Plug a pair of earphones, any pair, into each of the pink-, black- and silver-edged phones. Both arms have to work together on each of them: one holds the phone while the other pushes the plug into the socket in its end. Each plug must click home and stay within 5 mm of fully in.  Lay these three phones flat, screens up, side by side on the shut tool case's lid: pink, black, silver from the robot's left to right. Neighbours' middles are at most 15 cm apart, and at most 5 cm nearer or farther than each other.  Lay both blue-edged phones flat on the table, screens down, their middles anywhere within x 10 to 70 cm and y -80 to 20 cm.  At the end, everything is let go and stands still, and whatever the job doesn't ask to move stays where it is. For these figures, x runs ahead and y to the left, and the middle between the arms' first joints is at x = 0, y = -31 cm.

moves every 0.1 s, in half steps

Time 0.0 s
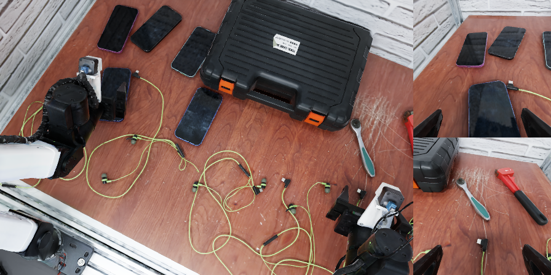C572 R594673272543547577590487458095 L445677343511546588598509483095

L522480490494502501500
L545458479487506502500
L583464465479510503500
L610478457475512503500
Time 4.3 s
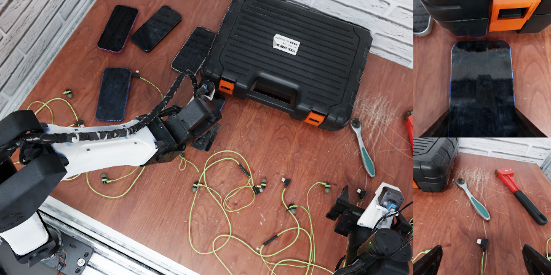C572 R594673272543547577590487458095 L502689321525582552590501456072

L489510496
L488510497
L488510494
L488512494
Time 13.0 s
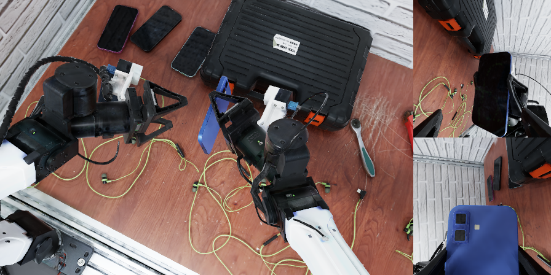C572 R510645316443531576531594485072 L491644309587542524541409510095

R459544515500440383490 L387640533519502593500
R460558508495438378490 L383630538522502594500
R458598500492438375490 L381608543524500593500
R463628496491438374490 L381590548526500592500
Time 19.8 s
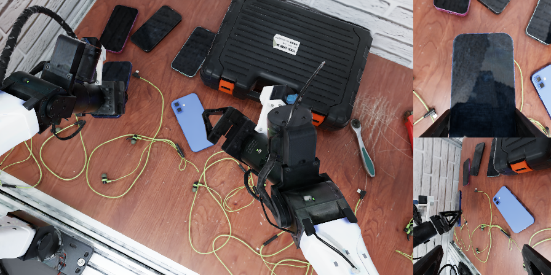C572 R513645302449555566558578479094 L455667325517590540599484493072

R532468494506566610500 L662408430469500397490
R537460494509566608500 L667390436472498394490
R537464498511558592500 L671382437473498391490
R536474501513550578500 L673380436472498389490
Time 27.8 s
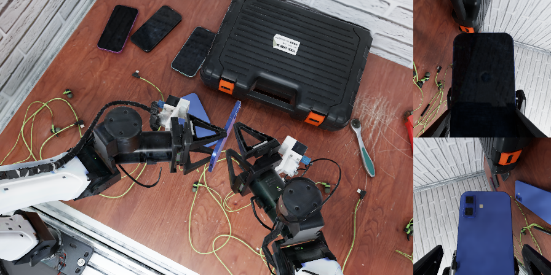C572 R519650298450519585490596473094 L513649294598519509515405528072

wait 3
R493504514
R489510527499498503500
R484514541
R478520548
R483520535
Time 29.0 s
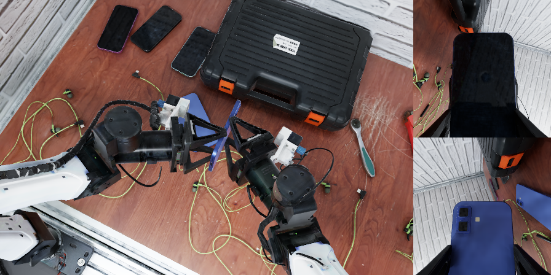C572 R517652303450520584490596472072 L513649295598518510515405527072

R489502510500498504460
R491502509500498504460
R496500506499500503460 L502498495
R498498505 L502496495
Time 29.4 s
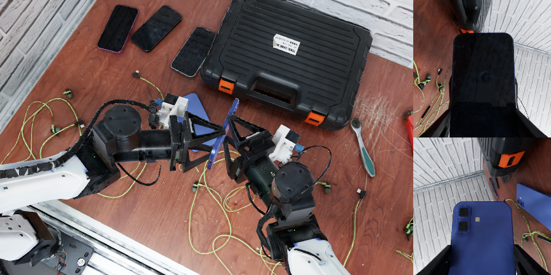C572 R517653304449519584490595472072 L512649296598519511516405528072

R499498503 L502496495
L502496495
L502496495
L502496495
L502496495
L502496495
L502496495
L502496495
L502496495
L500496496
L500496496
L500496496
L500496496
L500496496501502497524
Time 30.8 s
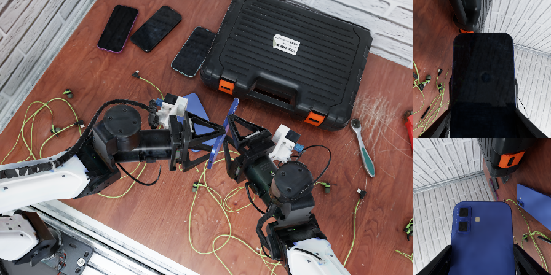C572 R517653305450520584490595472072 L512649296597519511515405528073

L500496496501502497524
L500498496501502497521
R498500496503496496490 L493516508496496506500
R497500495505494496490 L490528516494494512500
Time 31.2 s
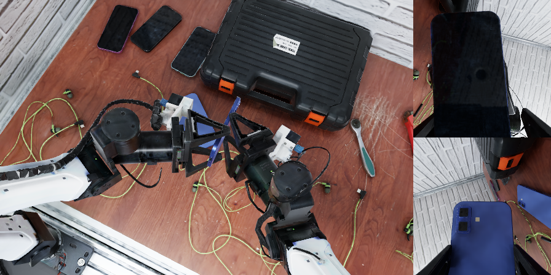C572 R517652305452520585486594470072 L514645293599513507511404525094

R497500495505494496490 L491528513494494512500
R497500495505494496490 L462490509494494512500
R498500496505496496490 L436446504495496509500
R487482486502492481490 L411468527489488523500
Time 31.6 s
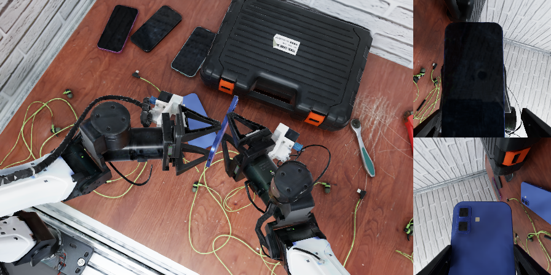C572 R516651305449517584487595473072 L510644294598517509514405528095

R480472476497488466490 L403512552483482539500
R462496458490482441490 L414576580469474561500
R442494448497474424490 L424628587455472579500
R433522439497468410490 L425644584447470585500
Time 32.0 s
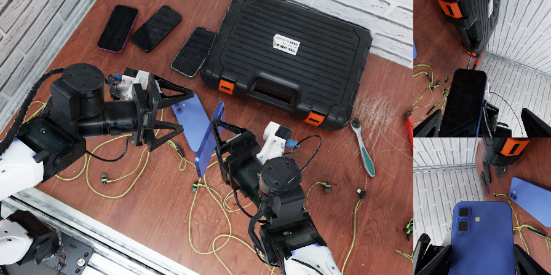C572 R508651300447533578517594471072 L496643310590538523528412539095

R437564432492468400490 L419644587448468587500
R447590430488470395490 L412628586449466588460
R456594430491470392490 L409612583452466589460
R458590434493470391490 L403600581452464589460
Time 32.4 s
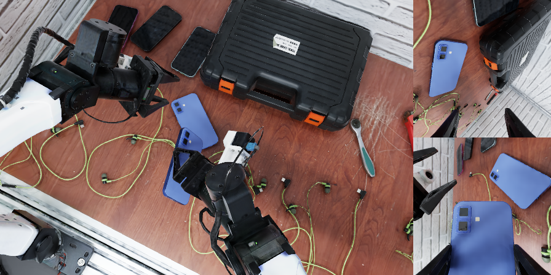C572 R496659290452556568558578477072 L488655326568569525545434560056

R462594438492470389490 L397596577452464589466
R468588438491472387490 L390596572448462591475
R475578437491474387490 L386596567446462592491
R485574441492478395490 L385598557445460590500
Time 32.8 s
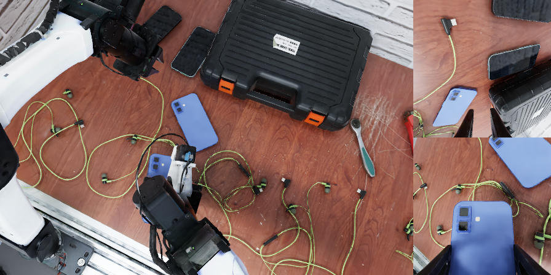C572 R483672281473576559592539492072 L479664346535591521551463578022

R497576446496480402490 L384600548445460590500
R522576463497492428490 L400604509454470571500
R542570480497500451490 L419606474462482551500
R548548493499506470490 L437576446470490534500
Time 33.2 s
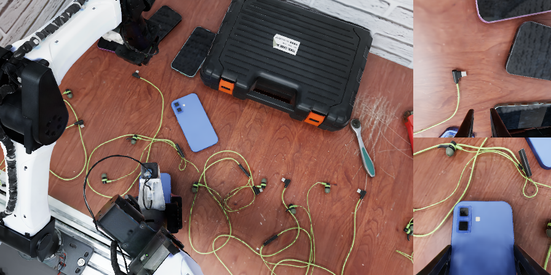C572 R477684274493584555600505504072 L469678358504600508545491589022

R540532501502508481490 L454546455478494524500
R536522501502508486490 L467532467483496519500
R535520499500508487490 L469530468484496517500
R534518497500508487490 L470530470484496517500
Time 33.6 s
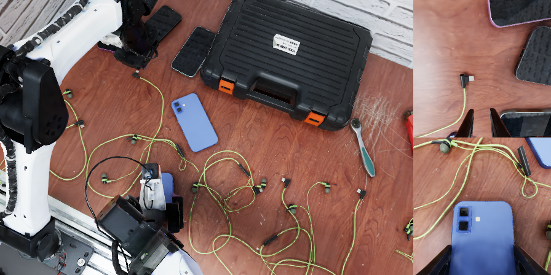C572 R478686274495583555600503504072 L468679357501600507544493590022

R534516497500508487490 L470530470484496517500
R534516497500508487490 L475528470484498514500
R533516495498508487490 L480524476487498510500
R529514495499506489490 L488516484492500506500
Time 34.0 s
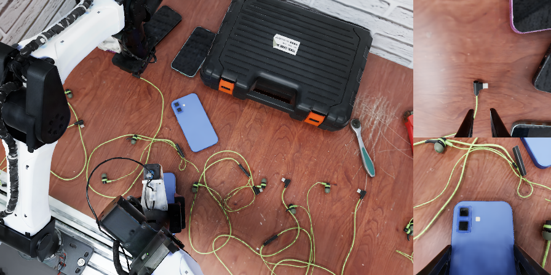C572 R479686274497583556600501503072 L465682354496600502543500590022

R522510496498506492490 L495506494
R515506495497504495490
R507502497
R503502496
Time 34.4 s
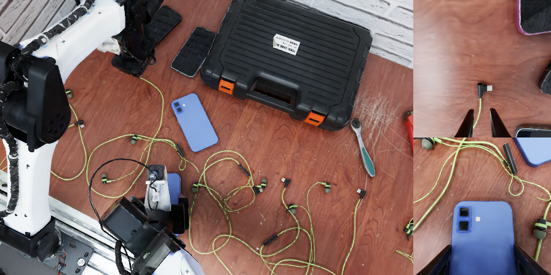C572 R482687274501583556600498502072 L464683353494600500543502590022

hold
hold
hold
hold
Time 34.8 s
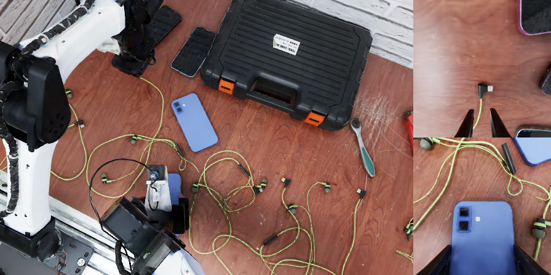C572 R482687274502583556600498501072 L464683353494600500543503590022

hold
L501496502
hold
L501498502
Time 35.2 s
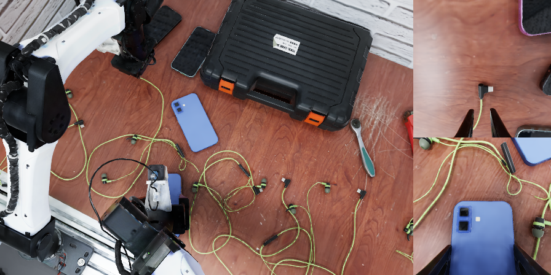C572 R482687274502583556600497501072 L464683353494600500543503590022

L504496503
L504496503
L504496503
L504496503
L504496503
L504496503
R497500499500498500518 L501502502
R499498498500498500518 L500508500
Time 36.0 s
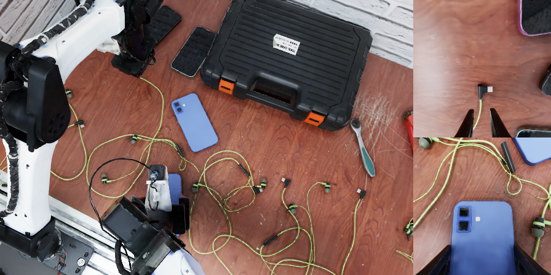C572 R482687274502583556600497501072 L464683353494600500543503590022

R497492499500498500517 L499514498
R499486503 L498518496
R498470505 L500518500
R495454509505500502500 L501518502
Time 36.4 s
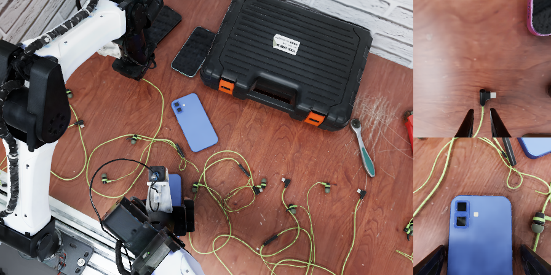C572 R483688272503585553600496501089 L464686352494600500543503590022

R494402507506500504500 L502518504
R495356503509500505500 L501520502
R512338488508506507500 L501516502
R529338473506512508500 L500512500
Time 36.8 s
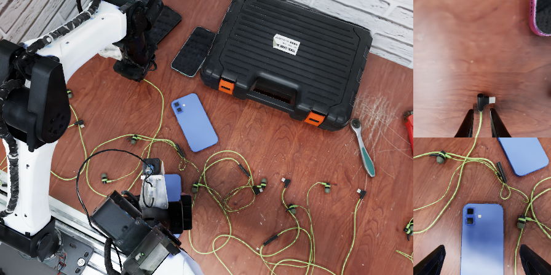C572 R482672273502585553600498501089 L464688353494600501543502590022

R585392464495528509500 L500508500
R628440462486542509500 L499508498
R657478459481552511500 L498508496
R671494459477558513500 L496508497
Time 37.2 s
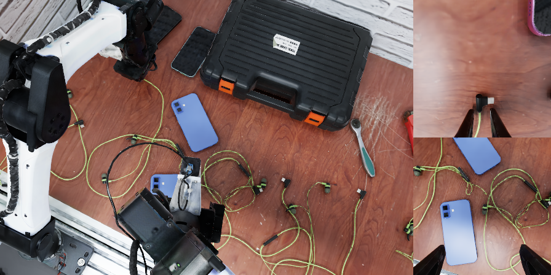C572 R497663268506588548599501485089 L464688353495600501543501590022

R661498457479558517460 L498506496
R650496458480556518460 L499506498
R647498459483554519460 L499504498
R646500458482554518472 L499504498
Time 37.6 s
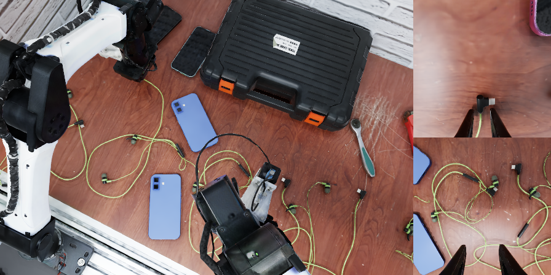C572 R527664263513594530587504451034 L464689353495600501543501590022

R645506456480552518481 L499504498
R643512457480550518494 L499504498
R641514456480548518500
R638514455479546517500
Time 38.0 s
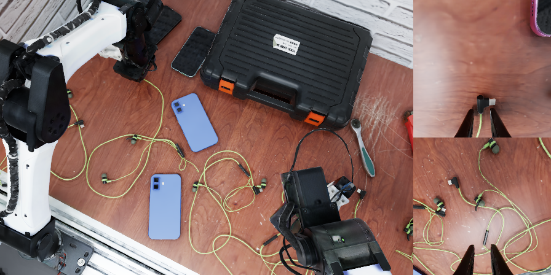C572 R553667258511598515565504424022 L464689353495600501543501590022

R632510457481542516500
R629510459481540516500
R601508465484530512500
R576502477486520509500
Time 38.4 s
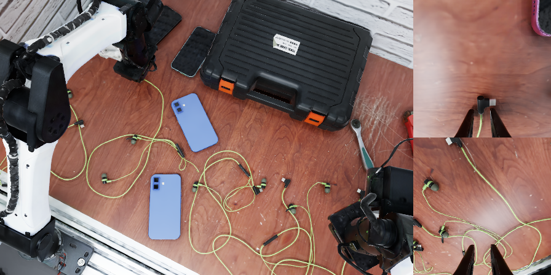C572 R575669251505600502542500409022 L464689353495600501543502590022

R537496489494506505500
R512492497
R499492498
R499494498
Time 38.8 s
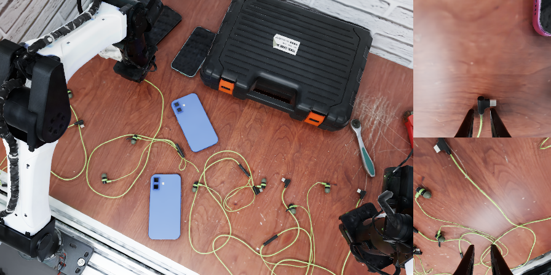C572 R577669251503600500540499408022 L464689353494600501543502590022

R500494500
R501494502
R501494502
R503494501
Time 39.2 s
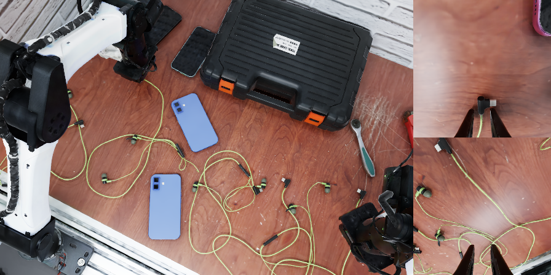C572 R577669251503600500541499409022 L464689353494600501543502590022

R503496501
R503496501
R503496501
R504498498
R504498498
hold
L498502501
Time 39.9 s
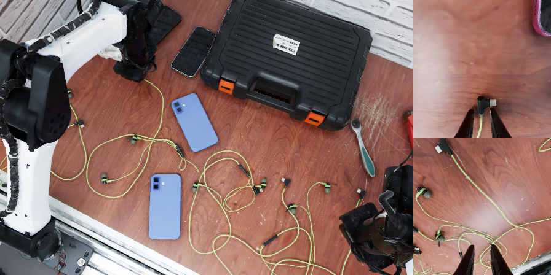C572 R578668251503600500541498409022 L464689353494600501543502590022

L497504499
L498506501
L498508501
L498508501500500500479
L498508501500500500479
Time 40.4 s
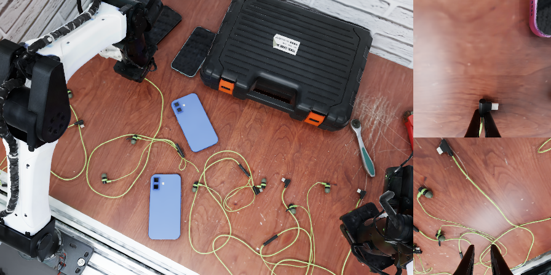C572 R578668251504600500541499409022 L464689353495600501543501590007

L496508497498500501494
L496506495498500501495
L496508495498498501495
L496508495498498501495
L496506495
L496506495
L496456495
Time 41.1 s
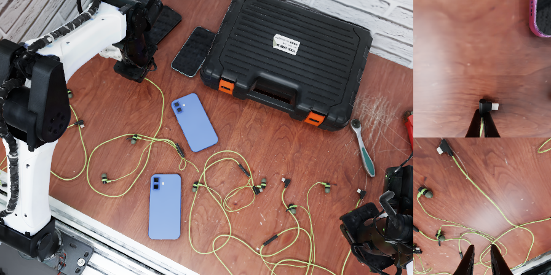C572 R578668251504600500541499409022 L464689353495600501543501590006

L496404495
L527382474501526502495
L560374454504552500495
L591400417503582501495
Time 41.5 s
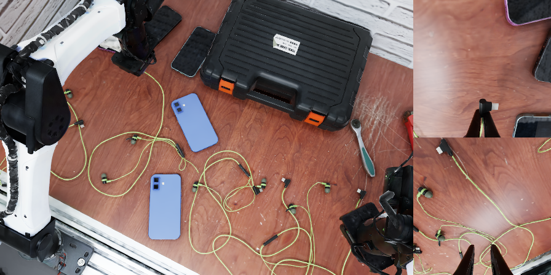C572 R578668251504600500541499409022 L468679350495600501554502584006

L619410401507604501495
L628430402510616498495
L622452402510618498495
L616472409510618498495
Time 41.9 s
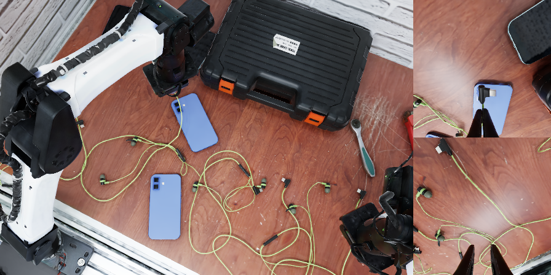C572 R578668250504600500541499409022 L489673333496600503591502541002

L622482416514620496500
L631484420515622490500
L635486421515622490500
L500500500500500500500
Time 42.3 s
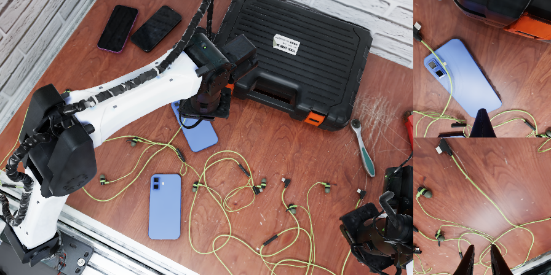C572 R578668251504600500541499409022 L507674317500600506599501484000

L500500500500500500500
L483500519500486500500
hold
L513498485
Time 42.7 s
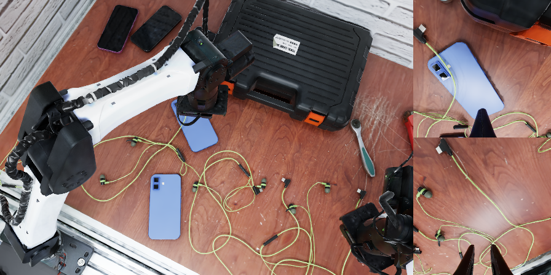C572 R578668251504600500541499409022 L505675320500600505599501490000

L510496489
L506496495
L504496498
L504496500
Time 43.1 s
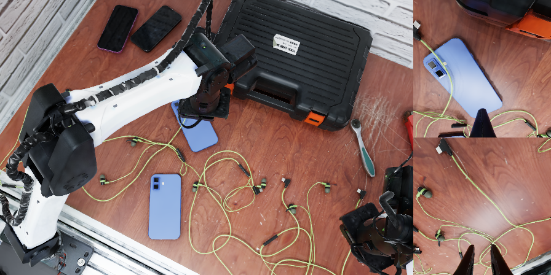C572 R578668251504600500541499409022 L505675319500600505599501488000

L503496501
L503496501
L502496504
L502496504
L502496504
L484496523502480499521
L467496542502462499521
L436496575500430500515
L410496605500402500500
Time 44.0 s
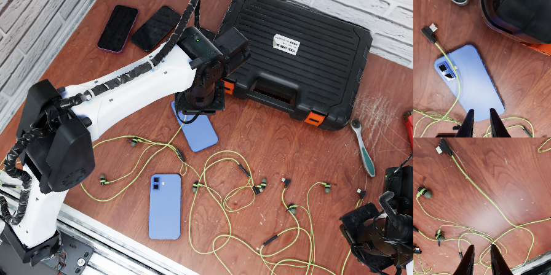C572 R578668251504600500541499409022 L501675325499600506600500506021

L402506615498390501500
L403520608496390502500
L438544560495424503500
L468560522495454503500
